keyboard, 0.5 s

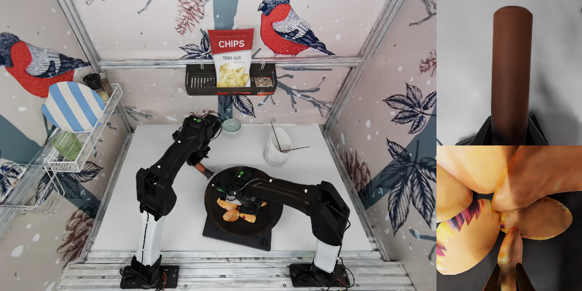R 136 783 352, 34 92 21, 19 -28 94, 14. L -115 702 509, -29 94 19, 59 2 80, 31. Camera 884, -1 77 64, 100 1 0

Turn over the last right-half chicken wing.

R> a4 r14 s2 k18 e8 j10 x5 L> x7
